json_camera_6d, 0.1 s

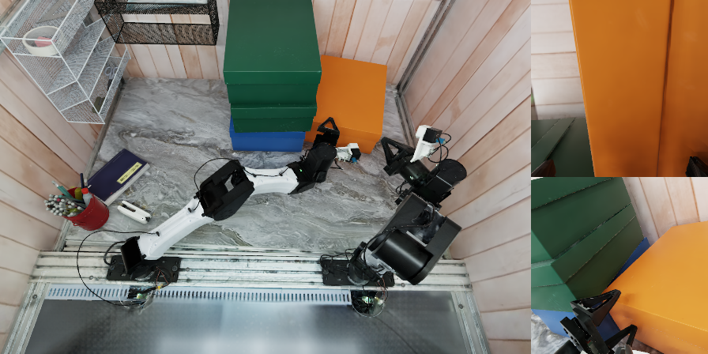R 332 -97 800, -49 -77 42, 79 -19 58, 0. L 206 -156 958, 29 -80 52, -4 53 85, 80. Camera 860, 0 -49 -87
{"right": {"position": [0.332, -0.097, 0.800], "rotation": [0.368, -0.615, -0.697, 0.791, -0.188, 0.583], "gripper": 0.000}, "left": {"position": [0.206, -0.156, 0.958], "rotation": [0.955, 0.270, -0.118, -0.044, 0.528, 0.848], "gripper": 0.080}}

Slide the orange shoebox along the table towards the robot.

{"right": {"position": [0.332, -0.097, 0.800], "rotation": [0.369, -0.615, -0.697, 0.790, -0.187, 0.583], "gripper": 0.000}, "left": {"position": [0.206, -0.156, 0.958], "rotation": [0.955, 0.270, -0.119, -0.044, 0.528, 0.848], "gripper": 0.080}}
